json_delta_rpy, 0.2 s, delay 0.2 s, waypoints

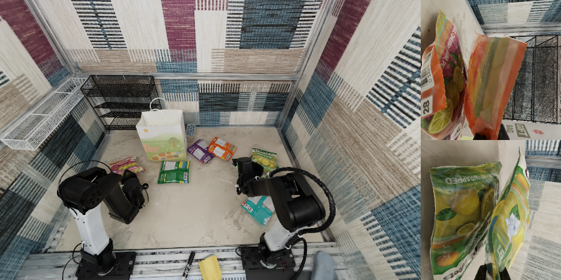R 368 -346 76, 67 -60 -44, 36 -26 90, 11. L 354 308 83, 85 51 -13, 14 2 99, 10. Camera -109 -69 807, 68 -3 -73, -4 -100 1

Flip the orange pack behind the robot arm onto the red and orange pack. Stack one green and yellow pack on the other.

{"right": {"position": {"x": -9.1, "y": -1.1, "z": -10.1}, "rotation": {"roll": -1.6, "pitch": 1.4, "yaw": -0.8}, "grip": 0.08}, "left": {"position": {"x": -6.7, "y": 0.1, "z": -22.8}, "rotation": {"roll": 0.9, "pitch": 3.7, "yaw": 0.2}, "grip": 0.09}}
